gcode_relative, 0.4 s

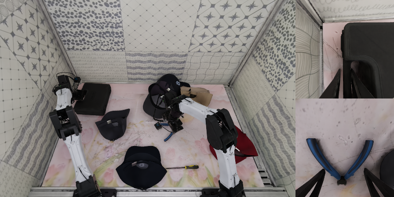R 366 -80 27, -1 9 -100, 89 46 3, 92. L 591 512 38, 55 -5 -83, -9 -100 1, 25. Camera -109 69 884, 63 -1 -78, 0 -100 1

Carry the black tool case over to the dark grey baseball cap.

T1 G91 G1 X0.2 Y-1.1 Z-0.3 A0.0 B0.0 C0.0 S92.2
T2 G91 G1 X4.6 Y-2.4 Z-6.7 A0.0 B0.5 C-0.2 S19.7
